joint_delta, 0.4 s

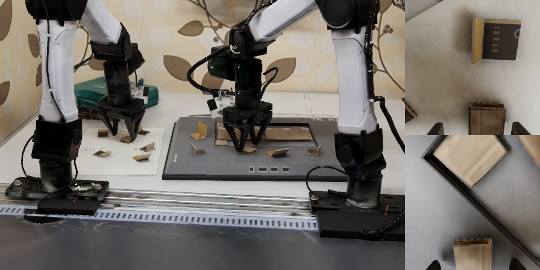R joints 50 100 66 -56 2 -1, 198 -76 56, 1 -2 -100, 77 -63 2, 52. L joints -13 97 55 -39 -1 7, 309 239 26, 16 -2 -99, -33 -94 -3, 54. Camera -973 -93 534, 93 10 -37, 10 -99 0

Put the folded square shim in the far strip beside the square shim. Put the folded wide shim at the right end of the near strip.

R494514492524494490501 L497509485539523505499
